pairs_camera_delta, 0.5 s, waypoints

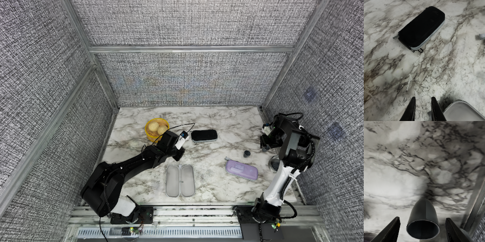R 525 160 971, 1 64 77, 100 0 -2, 58. L 1 157 878, 51 6 86, 71 54 -45, 20. Camera 905, -1 -63 -77

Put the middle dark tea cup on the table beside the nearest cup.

R: position x=+2 y=-24 z=-31 rotation rx=+0.0 ry=+0.5 rz=+0.7 grip=+1 | L: position x=+0 y=+0 z=+0 rotation rx=+0.1 ry=+0.1 rz=+0.0 grip=+1
